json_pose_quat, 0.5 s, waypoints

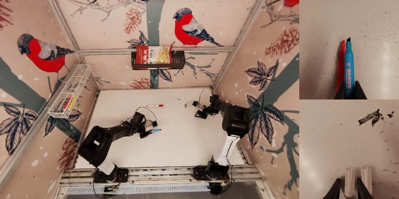R 424 -332 14, 28 40 -87, 81 -59 -1, 28. L 266 61 47, 18 -60 -78, -98 -20 -6, 14. Camera -116 63 881, 64 0 -77, -2 -100 -1
{"right": {"position": [0.424, -0.332, 0.014], "rotation": [0.119, -0.862, -0.440, -0.222], "gripper": 0.028}, "left": {"position": [0.266, 0.061, 0.047], "rotation": [0.186, 0.724, -0.604, 0.277], "gripper": 0.014}}

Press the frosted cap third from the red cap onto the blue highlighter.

{"right": {"position": [0.426, -0.332, 0.017], "rotation": [0.122, -0.862, -0.439, -0.222], "gripper": 0.004}, "left": {"position": [0.245, 0.053, 0.072], "rotation": [0.152, 0.816, -0.480, 0.285], "gripper": 0.000}}
